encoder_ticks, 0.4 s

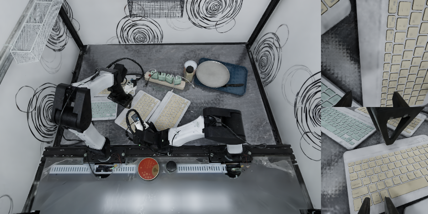R joints 84 111 57 14 38 30, 134 143 60, 66 53 -53, 63 -77 1, 21. L joints -18 94 60 -55 10 19, 254 220 55, -6 -11 -99, -54 -83 12, 49. Camera -168 28 854, 45 0 -89, -1 -100 -1
3008,3316,2693,2202,2481,2385,21,1847,3114,2728,1425,2157,2260,49

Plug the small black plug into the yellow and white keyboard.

3008,3316,2693,2202,2481,2385,22,1858,3101,2696,1439,2145,2276,50
